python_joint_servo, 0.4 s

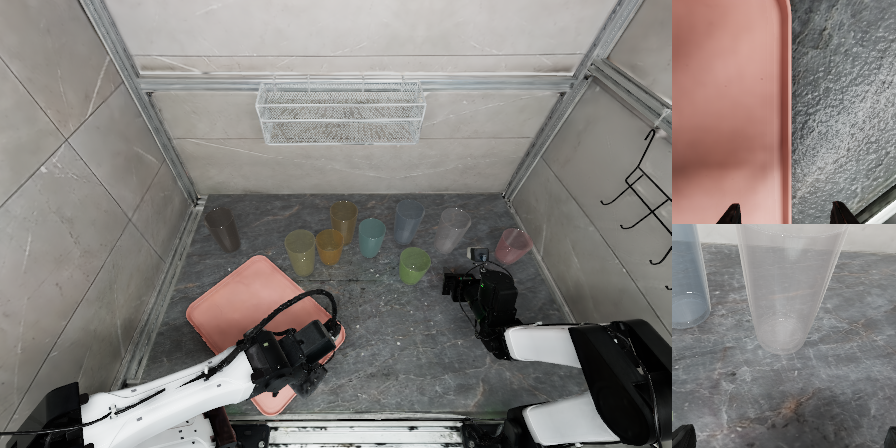R joints 7 88 18 45 10 0, 377 -285 91, 91 -5 -41, -3 -100 7, 92. L joints -57 66 37 -45 -5 -12, 133 124 76, 20 -18 -96, -68 -73 -1, 42. Camera -46 64 800, 64 0 -77, 0 -100 0
right.servo_j([0.129, 1.529, 0.320, 0.785, 0.170, 0.002])
right.gripper.move(0.092)
left.servo_j([-0.991, 1.158, 0.646, -0.793, -0.088, -0.215])
left.gripper.move(0.042)

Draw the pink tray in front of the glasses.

left.servo_j([-0.998, 1.203, 0.520, -0.583, -0.095, -0.219])
left.gripper.move(0.040)
